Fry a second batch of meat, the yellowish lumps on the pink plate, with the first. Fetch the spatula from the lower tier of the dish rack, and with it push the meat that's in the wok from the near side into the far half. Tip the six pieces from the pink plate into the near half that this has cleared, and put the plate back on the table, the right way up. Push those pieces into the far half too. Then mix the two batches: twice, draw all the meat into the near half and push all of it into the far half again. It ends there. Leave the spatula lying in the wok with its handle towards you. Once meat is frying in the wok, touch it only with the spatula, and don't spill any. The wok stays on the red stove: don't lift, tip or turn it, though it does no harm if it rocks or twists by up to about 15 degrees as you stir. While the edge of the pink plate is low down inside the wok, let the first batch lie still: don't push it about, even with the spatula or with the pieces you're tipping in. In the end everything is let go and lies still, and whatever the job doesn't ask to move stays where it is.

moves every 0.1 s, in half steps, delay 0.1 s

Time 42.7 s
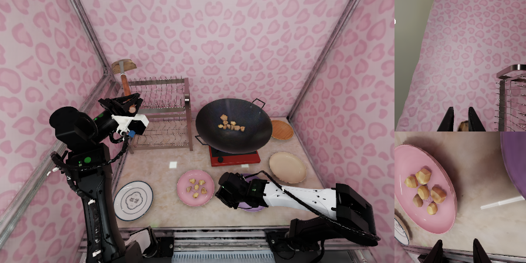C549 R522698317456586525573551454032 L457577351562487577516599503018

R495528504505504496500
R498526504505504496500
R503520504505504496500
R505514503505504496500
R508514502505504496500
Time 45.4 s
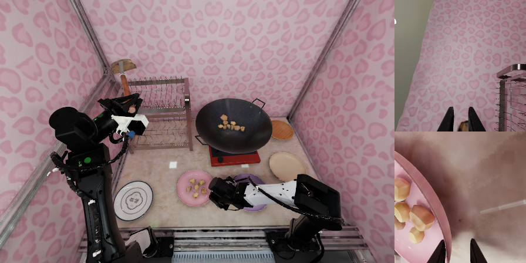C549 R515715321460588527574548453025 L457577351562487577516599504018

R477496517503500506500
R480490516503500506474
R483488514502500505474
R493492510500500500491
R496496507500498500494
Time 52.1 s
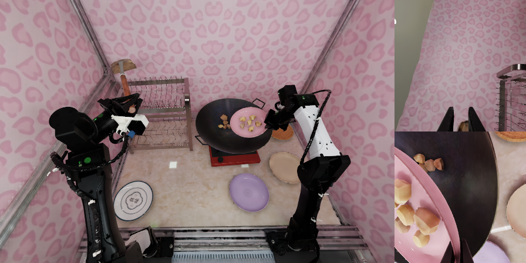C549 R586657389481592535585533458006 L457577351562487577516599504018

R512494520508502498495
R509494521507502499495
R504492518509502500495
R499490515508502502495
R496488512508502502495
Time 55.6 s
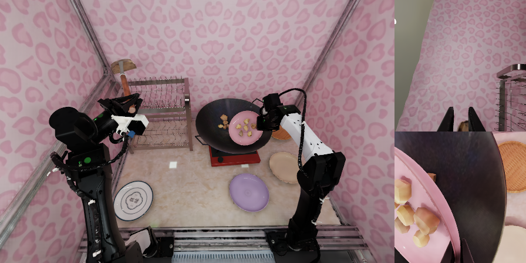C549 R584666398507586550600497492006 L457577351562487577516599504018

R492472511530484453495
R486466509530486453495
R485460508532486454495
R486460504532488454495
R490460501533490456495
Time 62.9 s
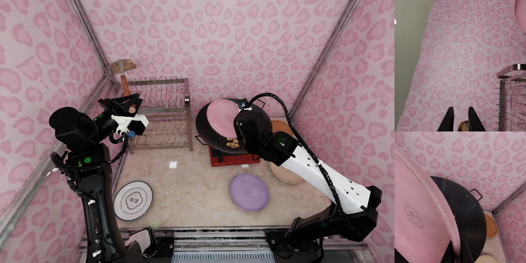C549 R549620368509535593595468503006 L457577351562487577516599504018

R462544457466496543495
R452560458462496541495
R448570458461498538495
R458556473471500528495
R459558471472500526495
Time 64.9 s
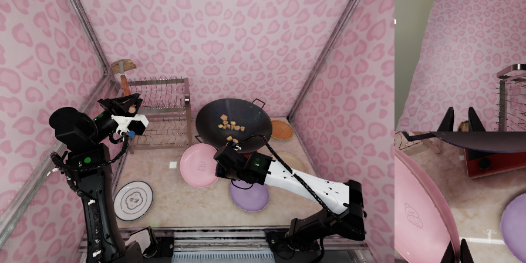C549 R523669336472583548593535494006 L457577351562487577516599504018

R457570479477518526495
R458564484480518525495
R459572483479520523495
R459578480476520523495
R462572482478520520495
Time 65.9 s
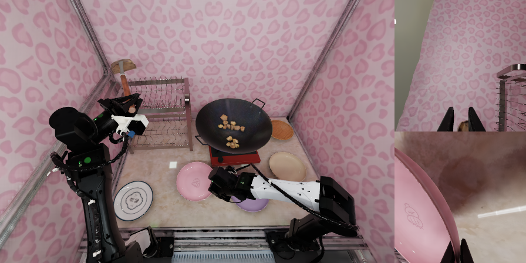C549 R515697324461587530578548460006 L457577351562487577516599504018

R478558499493510512495
R482554499496506507495
R485546503
R487538507
R492536507
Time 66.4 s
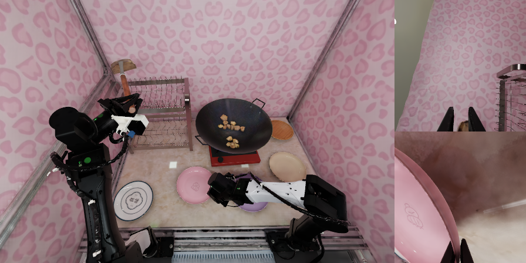C549 R513707323458587528572550453006 L457577351562487577516599504018

R492528507
R494528506
R496528507
R498532504
R500534504
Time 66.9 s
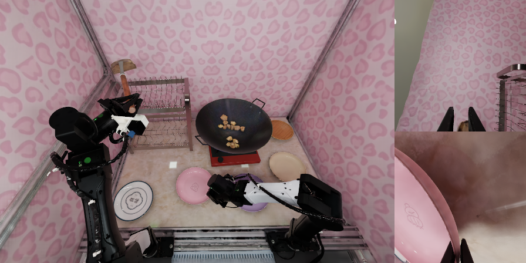C549 R512710323457586528571552452006 L457577351562487577516599504018

R500532504
R500524504
R500518504
R500516504
R501516503
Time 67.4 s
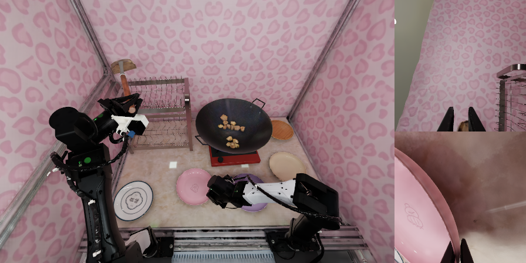C549 R512713323457586528571552452006 L457577351562487577516599504018

R503518504
R504516502
R504510502
R503504504
R500498504
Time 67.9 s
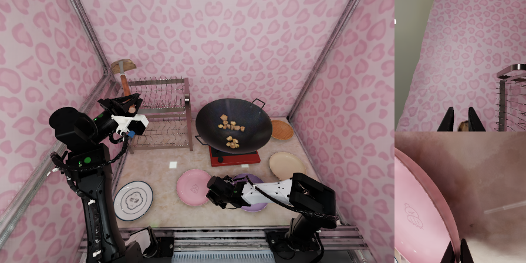C549 R512715323458586528572551452006 L457577351562487577516599504018

R500498504
hold
hold
hold
hold
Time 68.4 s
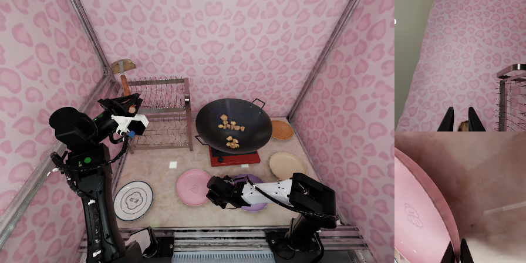C549 R512715323457586528573551454006 L457577351562487577516599504018

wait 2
R501496503500500500516
R501496503500500500516
R500496500500500500513 L531500501505508503490
R501498498 L563498502509518505490
R504498497 L587498504514526508490
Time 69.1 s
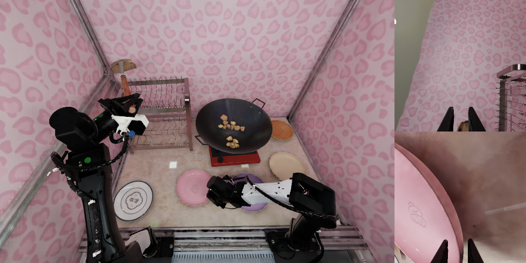C549 R512714323457586528572552454020 L458577351564487576516599504018

R504498497 L563500505512518507490
R510486494498500499506 L556504510512514507490
R516474491498500499506 L558506515513514505490
R520460488 L575508518515518506490
R516464488 L560508514512514504490
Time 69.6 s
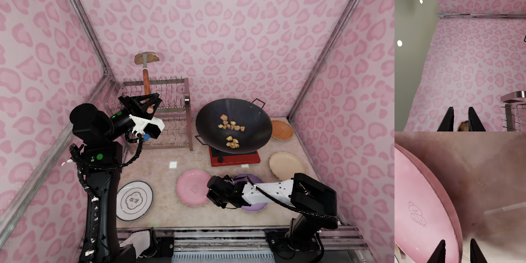C549 R512713323457586528572551454026 L474576349576485563514599508018

R521460486 L559510514512512504490
R526460485 L562510511512512502490
R532452483 L577510512514514503490
R523460487 L562510511510512503490
R527460492502498496500 L560516512508510502490
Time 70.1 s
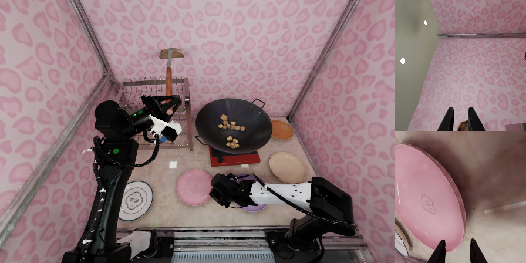C549 R515704322456585529572553454026 L490578349585483550513599511018

R536460497503496495500 L562518511507508499490
R545452497503492495500 L577522510507510499490
R535458498504494497500 L561520508506510501490
R539464508506490497500 L558526511503506499490
R544472510507486495500 L560530512501504498490
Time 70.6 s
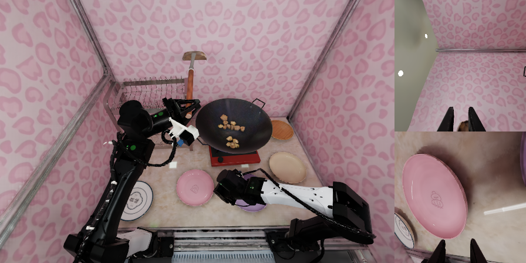C549 R520696322456584531573554458026 L503583348590484541513599510018

R554468518510482494500 L574534510499506497490
R540476506507484495500 L561526508500506500490
R539480503507480495500 L555534512496502500490
R544486503508478493500 L555538512492500498490
R553482511510476494500 L566548513488500496490
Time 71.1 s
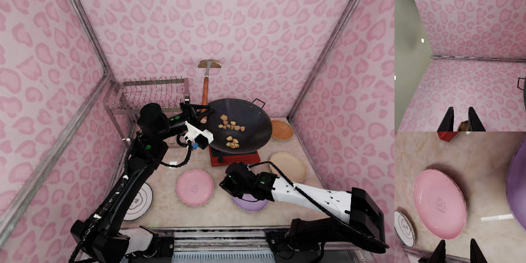C549 R528689327455582535576556467026 L515589348592486537513599505018

R541488504507480495500 L556538510492502498490
R539494499508478493500 L552544512488500498490
R543498496508476493500 L551544511484498496490
R552492501511476492500 L558550511480496496490
R541494500507480495500 L550540509484498496490
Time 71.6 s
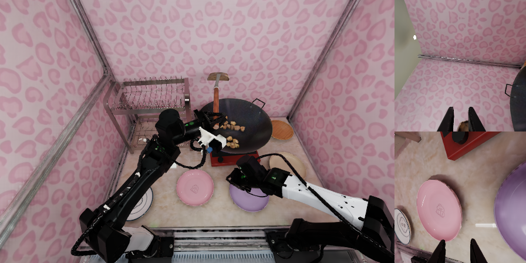C549 R536684333454580540580556479026 L526599349592490537512599495018

R536494497509478496505 L550546509481498497490
R538496498510476494505 L550548509480494496490
R546490502512478495500 L557554508478494495490
R533494497509480496500 L547542505482496495490
R530494496509478496500 L547546505481496494490
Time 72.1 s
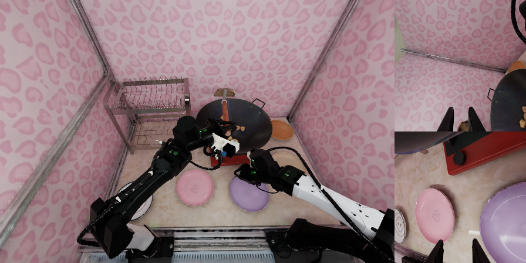C549 R545679338454576545583556491030 L537611349592497539511597481018

R533496497509478496500 L550546504481494494490
R541490504514478496500 L558552502479494493490
R530492500510480499500 L547540501483496493490
R527490496513478498500 L547544493481496494490
R530488498514476496500 L546544491481494494490
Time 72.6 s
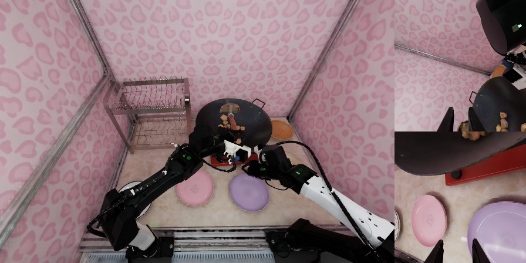C549 R554675341453573549585553502030 L546622349591504541510594467018

R537482504517476498500 L551546486481492492490
R542474507521476495500 L547548464481494492490
R541470508524472497500 L537548445482494495490
R531470505522474498500 L524532447486492492490
R528464506524472497500 L507504436489492492490
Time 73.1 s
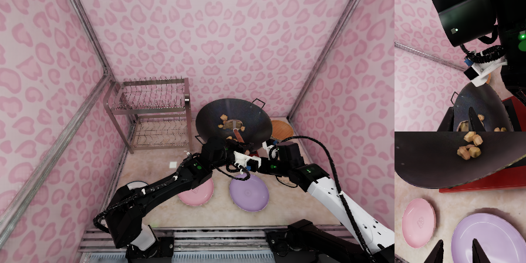C549 R565671346454570554587547513030 L555636342590512542509589455018

R524460506526472498500 L493472428492490489490
R527456510528472499500 L483452418493490487490
R533452511532472499500 L484430416491494486490
R533448511535470498500 L484428425485498490490
R526452507530470498500 L487442445483498493490
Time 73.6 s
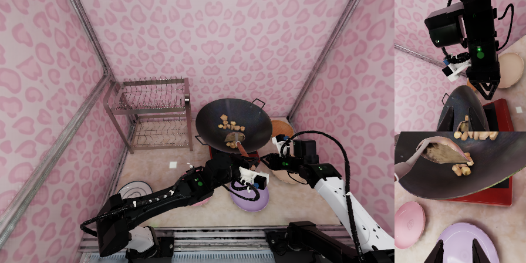C549 R576666350453564561588540526030 L556634326589513543512586450018

R529448509536468497500 L493452471481500494490
R535446512539466496500 L495454488481502490490
R521462507530470498500 L496460495485502490490
R523462508532468499500 L497472501488502489490
R525456509537466499500 L497482510490502490490
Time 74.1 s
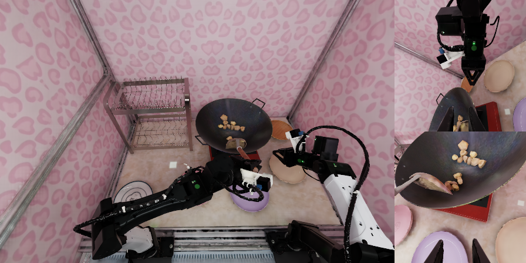C549 R587659354451555568587528540030 L555630322589516542513580441018

R520458509531472501500 L498482508491502491490
R526454507537470499500 L500490504493502492490
R528450506544468499500 L504498497495504493490
R525456504536472501500 L505498496495504493490
R523458503536474501500 L505506496495504493490
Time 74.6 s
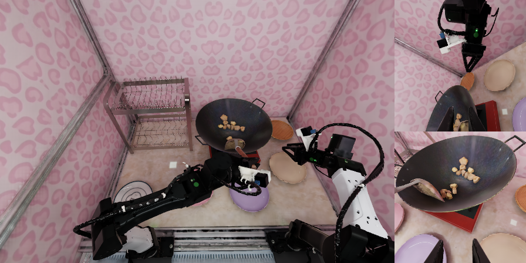C549 R598653357447544572584516552030 L554630324589516543515578440018

R518454501538472500500 L506514497495504493490
R519458499535476503500 L506528494498504492490
R515462497532478504500 L507540492498506492490
R497470496522480505500 L507556499500506496490
R488474493517482507500 L508564507498508499490
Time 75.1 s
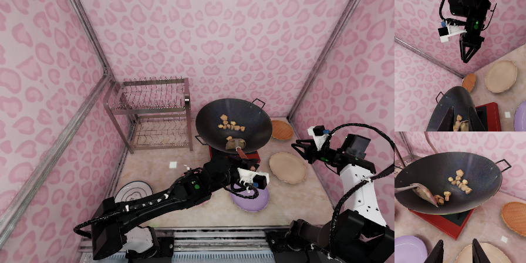C549 R606649359443534575580504559030 L554633324589512544518579442018

R485480494512486507500 L509572521501506503490
R485484494509488509500 L511580533502506505490
R487486495507490508500 L510584540502506508490
R487488495504492509500 L505584541504506509490
R489490494505492507500 L500580541505506507490
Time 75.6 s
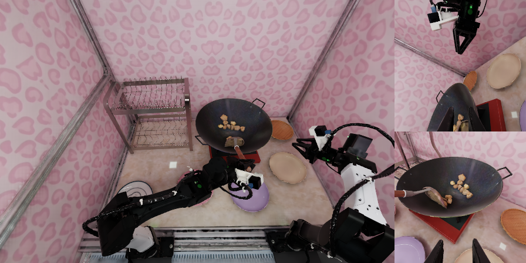C549 R605647358440531574578501563030 L554643331589511544516583446018

R493494496503494506500 L498576542505506507490
R495498497 L496570546505506507490
L492566548505504507490
R498504499 L490560552505504507490
R500506500 L489558553506504510490
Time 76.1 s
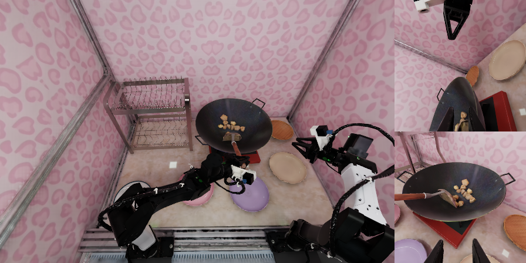C549 R604645358437527573576501565030 L553652340590510543513587452018

R500506500 L490556556506504510490
R500506500 L491552559506502510490
R500506500 L491548568503498511490
R500506500 L489548578500492513490
R500506500 L491536575495492513490
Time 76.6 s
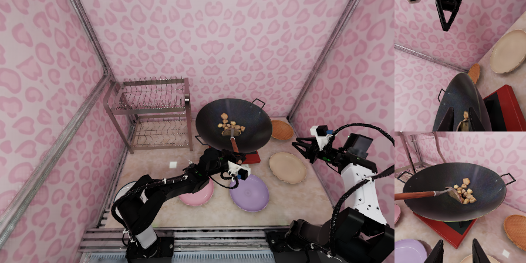C549 R604645358437527573576501565030 L552658349591510539509590457018

R500506500 L494526570493490512490
L494514553494488511490
L495506543496486507490
L497494526492486507490
L504480514485484506490
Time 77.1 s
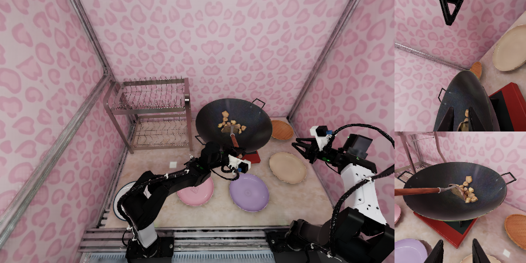C549 R604646358437527573576501565030 L553656354591512539507590456018

L507454513478484506490
L509432509474482506490
L507418504471486503490
L505408498476490498490
L507410492480494496490
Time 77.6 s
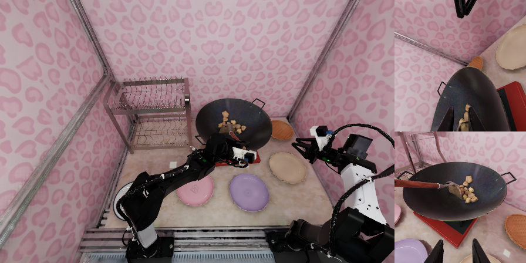C549 R604646358437527573576502565030 L555648358587520545508585448018

L507416490485498494490
L506424489489500494490
L504446488494500494490
L504454488496500495490
L506458489498502495490
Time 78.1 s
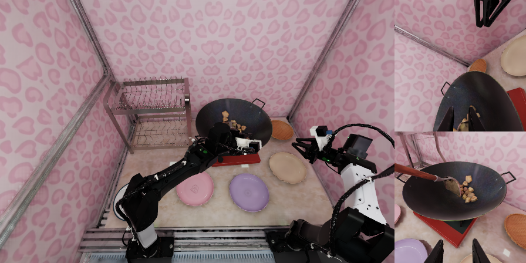C549 R604646358437527573576502565030 L556637359586522546511581442018

L507450490499502493490
L509444491503502490490
L509446491503502490490
L509454491503502490490
L509456491502502492490
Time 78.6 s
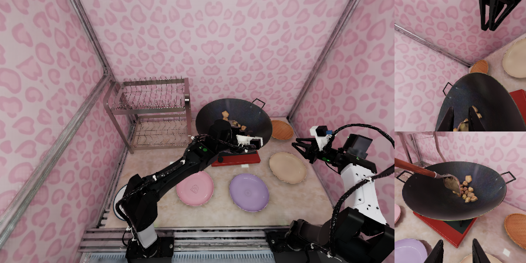C549 R604646358437528573576502565030 L557634359586521546512580442018

L509460491502502492490
L509462491502502492490
L509468491502502492490
L509474491501502494490
L509474491501502494490
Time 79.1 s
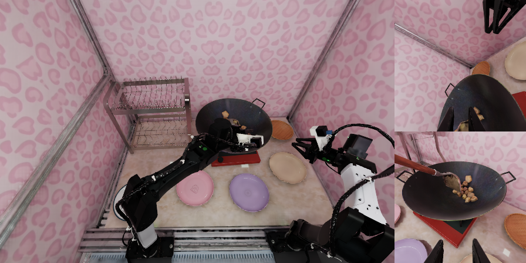C549 R604646358437528573576502565030 L557631359586520547513581442018

L509474491501502494490
L508476493503502495490
L505484496
L502494501
hold
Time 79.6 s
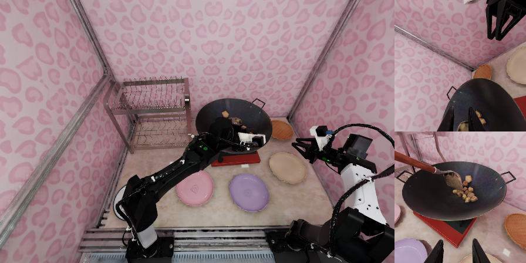C549 R604646358437528573576502565030 L558628358587517546514581443018

hold
L493492508501508494490
L488484514502514488490
L485478515503518481490
L482474520505520478490
L477476526507530474490
L472482530509538471490
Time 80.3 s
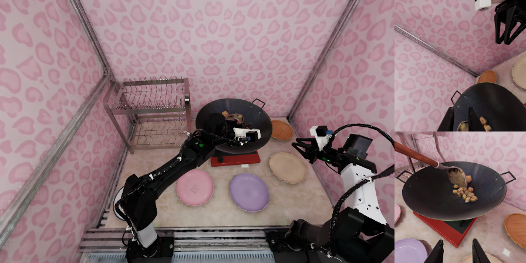C549 R604646358437528573576502565030 L555623361591509541518580443018

L473500549507534474490
L476512562507528479490
L487512541506520485490
L500506543508514489490
L506494549513508489490
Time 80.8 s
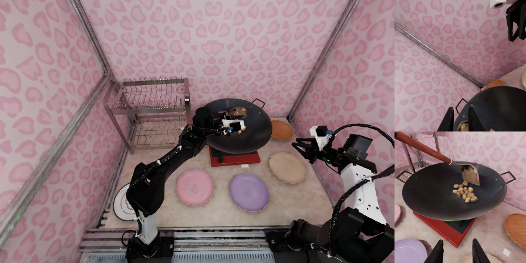C549 R604646358437528573576502565030 L549625374595497531522578441018

L506488551515504490490
L505508557511502492490
L501528562505500496490
L497548555498502499490
L495560543493502501490
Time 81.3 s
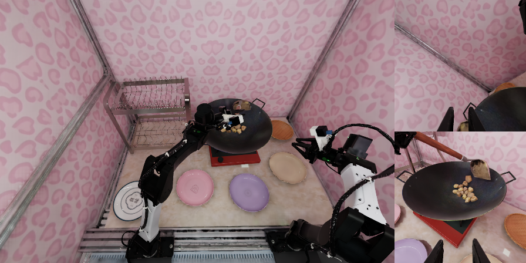C549 R604646358437528573576502565030 L552625384595490528525580445018

L495560522493502501490
L497550510
L497544501497504501490
L496552498
L497560496494502503490
